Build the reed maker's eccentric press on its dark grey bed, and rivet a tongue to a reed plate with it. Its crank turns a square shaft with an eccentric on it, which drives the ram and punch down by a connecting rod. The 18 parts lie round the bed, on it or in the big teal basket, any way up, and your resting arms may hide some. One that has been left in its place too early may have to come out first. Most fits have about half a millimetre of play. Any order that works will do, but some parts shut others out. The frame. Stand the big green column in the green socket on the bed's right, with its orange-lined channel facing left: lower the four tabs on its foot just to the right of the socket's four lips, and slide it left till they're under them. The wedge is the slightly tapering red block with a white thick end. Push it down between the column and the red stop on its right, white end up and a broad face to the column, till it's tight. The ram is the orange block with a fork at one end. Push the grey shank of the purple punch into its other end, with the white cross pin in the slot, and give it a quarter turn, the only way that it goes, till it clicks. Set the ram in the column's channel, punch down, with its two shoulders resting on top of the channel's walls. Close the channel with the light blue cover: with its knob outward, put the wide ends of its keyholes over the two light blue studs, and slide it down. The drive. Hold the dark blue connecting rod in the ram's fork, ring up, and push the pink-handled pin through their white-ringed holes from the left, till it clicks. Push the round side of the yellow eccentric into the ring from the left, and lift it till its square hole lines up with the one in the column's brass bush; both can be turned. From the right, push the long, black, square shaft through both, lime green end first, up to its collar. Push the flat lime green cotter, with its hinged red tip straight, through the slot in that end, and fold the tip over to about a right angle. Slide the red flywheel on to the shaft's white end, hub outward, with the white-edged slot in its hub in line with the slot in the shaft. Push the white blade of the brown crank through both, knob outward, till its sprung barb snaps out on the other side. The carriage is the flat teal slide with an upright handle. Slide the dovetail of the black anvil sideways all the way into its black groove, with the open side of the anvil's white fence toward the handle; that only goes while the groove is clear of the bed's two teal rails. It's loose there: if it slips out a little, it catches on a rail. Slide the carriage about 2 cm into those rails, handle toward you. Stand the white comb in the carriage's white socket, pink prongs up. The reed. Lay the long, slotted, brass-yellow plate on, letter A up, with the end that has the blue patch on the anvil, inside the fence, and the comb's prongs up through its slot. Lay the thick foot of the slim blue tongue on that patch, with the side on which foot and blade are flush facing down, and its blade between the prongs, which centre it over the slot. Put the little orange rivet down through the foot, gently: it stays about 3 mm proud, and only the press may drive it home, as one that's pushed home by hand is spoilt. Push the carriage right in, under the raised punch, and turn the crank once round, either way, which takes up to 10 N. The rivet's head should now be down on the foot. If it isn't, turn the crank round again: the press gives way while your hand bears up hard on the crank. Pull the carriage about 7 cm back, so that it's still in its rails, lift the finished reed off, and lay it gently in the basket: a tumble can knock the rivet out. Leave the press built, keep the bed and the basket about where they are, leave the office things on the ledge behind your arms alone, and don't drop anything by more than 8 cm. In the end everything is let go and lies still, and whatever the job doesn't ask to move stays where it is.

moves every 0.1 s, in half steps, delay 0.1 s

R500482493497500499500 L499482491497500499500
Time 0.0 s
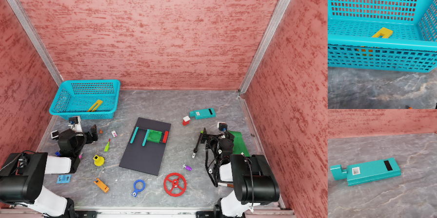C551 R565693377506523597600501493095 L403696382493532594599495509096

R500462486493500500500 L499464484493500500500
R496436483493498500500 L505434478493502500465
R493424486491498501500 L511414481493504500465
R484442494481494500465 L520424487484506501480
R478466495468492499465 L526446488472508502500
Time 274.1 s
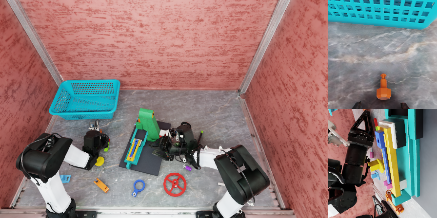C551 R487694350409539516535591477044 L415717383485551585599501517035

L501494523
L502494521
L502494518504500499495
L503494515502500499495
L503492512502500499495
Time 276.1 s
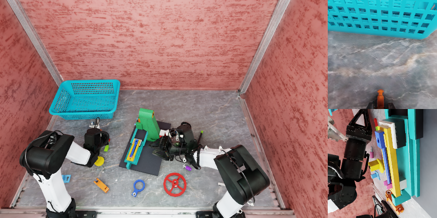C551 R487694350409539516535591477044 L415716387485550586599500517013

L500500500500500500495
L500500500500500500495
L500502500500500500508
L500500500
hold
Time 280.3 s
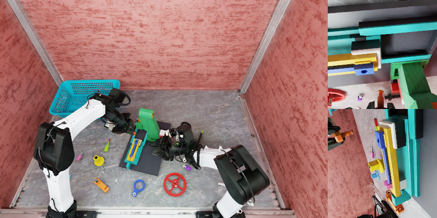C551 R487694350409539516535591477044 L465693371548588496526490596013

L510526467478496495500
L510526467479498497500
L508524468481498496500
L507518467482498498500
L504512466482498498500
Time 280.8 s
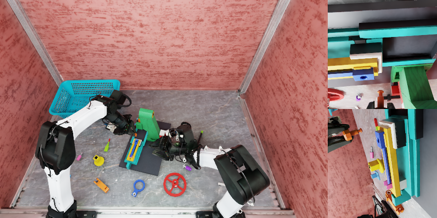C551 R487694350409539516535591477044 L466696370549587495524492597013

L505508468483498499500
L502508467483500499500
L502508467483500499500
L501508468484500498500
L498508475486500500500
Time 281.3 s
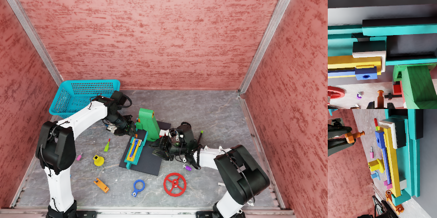C551 R487694350409539516535591477044 L467696368550586492524495597013

L499504484491500501500
L498500494
hold
L499496503
L499496503
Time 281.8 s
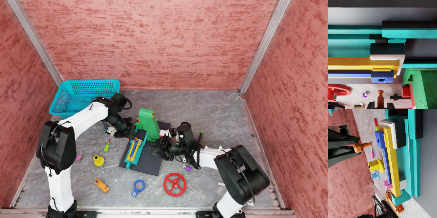C551 R487694350409539516535591477044 L466697366550586487524500597013

L501496504
L501496504
L501496504
L501496504
L501496504
L501496504
L501502504503498501500
L499510506502498503500
L499510506
L498512504
L498514504
L498514504
L497516502
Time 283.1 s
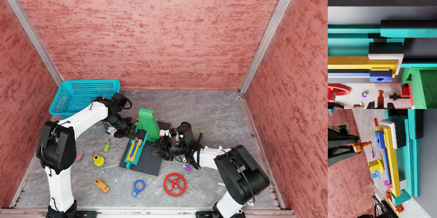C551 R487694350409539516535591477044 L467697366550586488523500597013

L498516501
L497516499
L497516499
L494516499
L494516499
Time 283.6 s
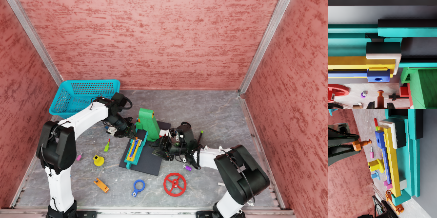C551 R487694350409539516535591477044 L467698367550586489523499597013

L494512499
L497508499
hold
hold
hold
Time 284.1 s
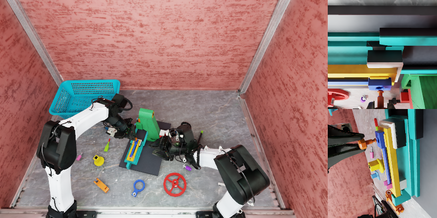C551 R487694350409539516535591477044 L466699367549587489523499597013

hold
L502502499
L502504499
L502506499
L502506499
L500508500
L501508502
L501508502
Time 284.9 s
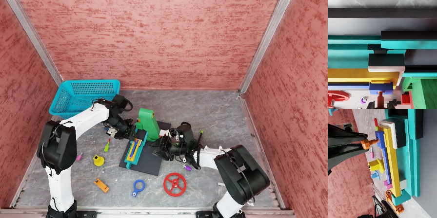C551 R487694350409539516535591477044 L466701366549587489523500597013

L501508502
L501506502500500500500
L501506502
L501504502
hold
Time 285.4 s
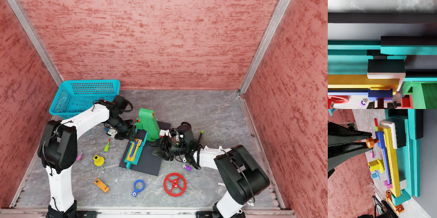C551 R487694350409539516535591477044 L466702366548587488523500597013

hold
hold
L498502501500500500490
L497502502
L497502502500500500514
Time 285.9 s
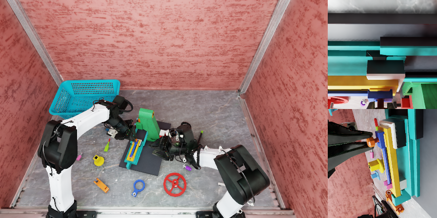C551 R487694350409539516535591477044 L466702366549587489523500597012

L497502502500500500509
L498502501500500500507
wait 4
L493492500
L487482499
L478466500
L471448503
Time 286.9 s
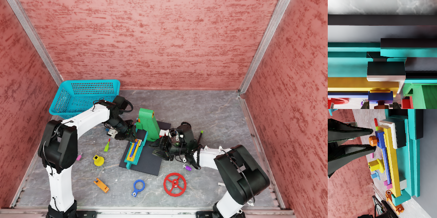C551 R487694350409539516535591477044 L466703366548587487523501597021

L466432510
L468420514
L477434505
L487454494
L493468490
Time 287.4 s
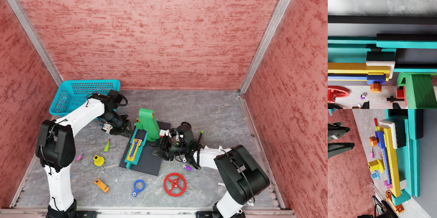C551 R487694350409539516535591477044 L461696368548587488523501597021

L496470493
L498470497
L499470498
L498470501505500497500
L499472503507500496500
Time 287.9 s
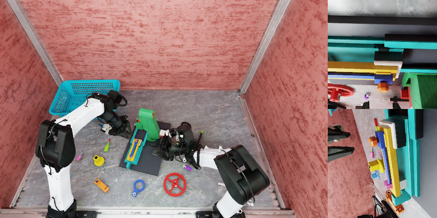C551 R487694350409539516535591477044 L460695367547587486524503597021

L499478503505498497500
L501488502
hold
L503504501
L503504501
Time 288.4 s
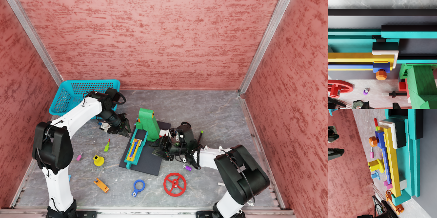C551 R487694350409539516535591477044 L460691367549587488523500597021

L503504501
L503504501
L501504502
L501504502
L501504502
L501504502
L501504502
R519506504511498495495 L480502480504506507490
R539512505523494487495 L456502459509512511490
R545514504526492485500 L449500452512514514494
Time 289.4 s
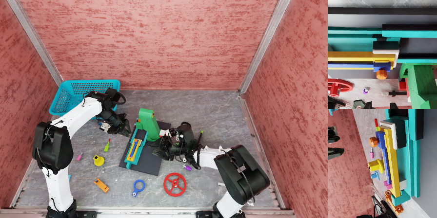C551 R488694352410540518536591481039 L459692365548587487524501597012

R548514497528490484500 L438496445514516517500
R548516490528486484500 L436498444517518518500
R552520487528486484500 L428508430514520522500
R541518485520488487500 L441510448510516519500
R537516480520488487500 L444512451512518518500
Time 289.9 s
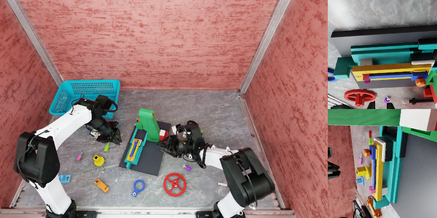C551 R498696354413544523545589499039 L449691354540591490531497595012

R541516478522486486500 L442518445510520519500
R549516480523486485500 L430526426508522523500
R538514482517488489500 L443516447509518521500
R535516477516486487500 L444518448509518521500
R537516473517484486500 L441524440507520522500
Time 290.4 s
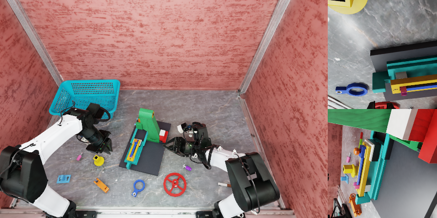C551 R505697354415547526551585514039 L440692344533594492540494591012

R546516472522484486500 L433534424505522523500
R536514474517486489500 L445524443506518520500
R534516468517484489500 L446526447506520520500
R536516467516482487500 L444532441504520521500
R543516467520482487500 L436542425503522522500
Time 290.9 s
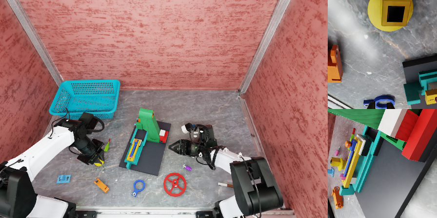C551 R512698353418550528557577530039 L432696332524597491549496587012

R530512469513486491500 L450530447502518518500
R534516461518482488500 L453528454502516518500
R542518455523478485500 L455532453500518519500
R555518452531476482500 L460530457499514517500
R556518446534474482500 L471520474501510512500
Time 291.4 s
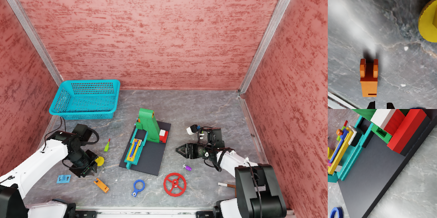C551 R522699352421552532561564547039 L425701322517598491555498583012

R549520439534470482500 L479512490499508510500
R545520437534470482500 L482512490497506509500
R538520434535468484500 L483512489497506509500
R534522432535468484500 L483512489497506509500
R529524431536468486500 L486512490497504509500
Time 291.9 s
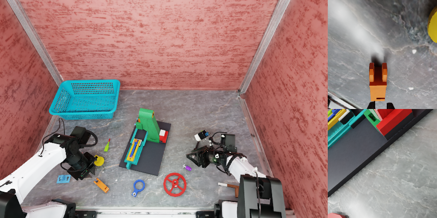C551 R534701346425554537562538569039 L424701321515598492557498582012

R525524433536468486500 L490508492497502507500
R517528436536470488500 L495504496
R509528441531472492500 L498502497
R500526445524476496500
R493516457514482500500
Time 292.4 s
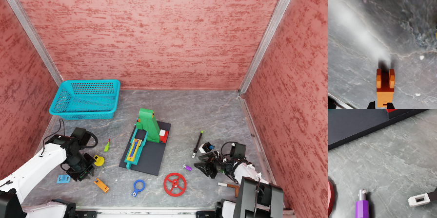C551 R541706339427555541555510583039 L423702321512599491558500581012

R491514461508486504500
R489512462504490507500
R491514461503492508500
R490516459501492509500
R490514463501492509500
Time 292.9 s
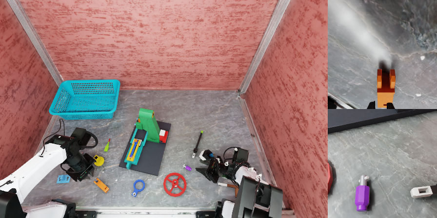C551 R542708336428554543550498587039 L423702321512599491558500581012

R490514463501492509500
R487512466495494511500
R483506468492496513500
R481504472488498515500
R481504472487500516500
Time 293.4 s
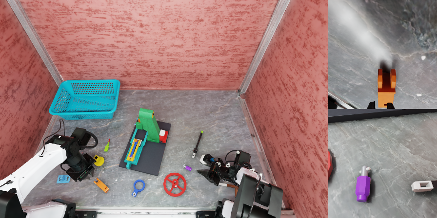C551 R543709335428553544547490588039 L423702320512599491558501581012

R481502472485500517500
R481502472487500516500
R485500477487500513500
R488502482488500510500
R493500490493500507500
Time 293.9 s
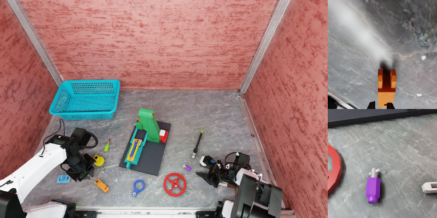C551 R541710332425551542547497588039 L423702320512599491558501581012

R497500495
hold
hold
hold
hold
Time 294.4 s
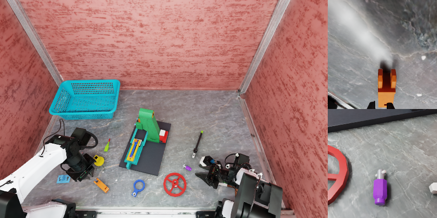C551 R541709332424550541547500588039 L423702320512599491558501581012

R491506508 L503512501
R483512514 L504522499502502499500
R476516518 L507532500
R476516525502504496500 L509532506506500498500
R482516531504506495500 L510532512508500497500
R485516536504508492500 L511530517508498497500
